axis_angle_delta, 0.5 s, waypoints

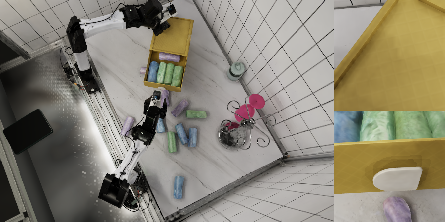R 280 -42 193, 54 67 -51, 77 -64 -1, 60. L 486 264 236, 69 -6 -73, -8 -100 0, 0. Camera 163 -364 1391, 10 20 -97, 89 -45 0

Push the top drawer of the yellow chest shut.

right position: 2.7 2.9 0.2; rotation: 0.71 -0.69 0.17 9.9; gripper: 6.0
left position: -0.4 0.1 -0.9; rotation: 0.20 0.98 0.03 2.0
